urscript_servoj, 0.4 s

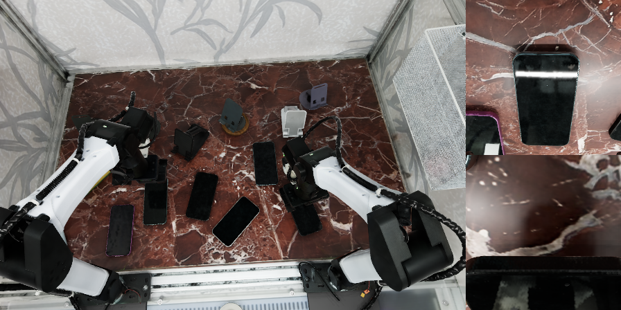R joints 21 91 49 -54 -1 4, 207 -226 32, -11 -2 -99, 27 -96 -1, 71. L joints -19 97 75 -69 0 -20, 275 207 109, -5 1 -100, 1 -100 -2, 90. Camera 13 -34 864, 39 0 -92, -5 -100 -2
servoj([0.3580, 1.5864, 0.8585, -0.9506, -0.0213, 0.0746]) # right
rq_move(56) # right
servoj([-0.3365, 1.6902, 1.3028, -1.2057, 0.0012, -0.3463]) # left
rq_move(3) # left

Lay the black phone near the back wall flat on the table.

servoj([0.3690, 1.6258, 0.8035, -0.9473, -0.0166, 0.0995]) # right
rq_move(171) # right
rq_move(0) # left
